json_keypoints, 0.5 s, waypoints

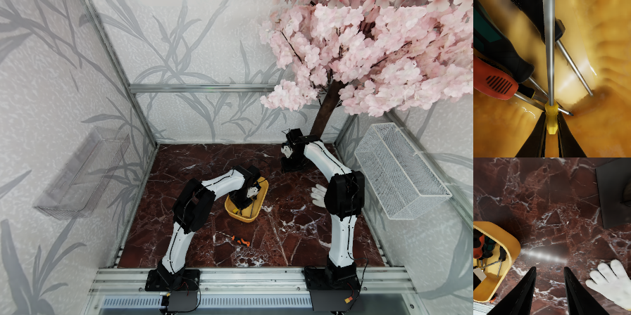R 445 -190 122, 15 13 -98, 20 -98 -10, 39. L 298 46 38, -4 4 -100, -80 -60 1, 16. Camera -115 59 900, 64 0 -77, 0 -100 0
{"right": {"points": [427.3, -204.9, 239.6, 439.2, -160.6, 124.7, 450.9, -218.6, 119.0]}, "left": {"points": [303.3, 42.1, 158.3, 283.6, 35.5, 38.7, 312.7, 57.2, 38.2]}}

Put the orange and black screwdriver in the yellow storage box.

{"right": {"points": [428.2, -205.8, 239.7, 439.3, -161.0, 124.9, 451.1, -219.3, 118.9]}, "left": {"points": [304.4, 42.3, 158.5, 278.1, 32.2, 39.2, 318.5, 61.6, 38.3]}}
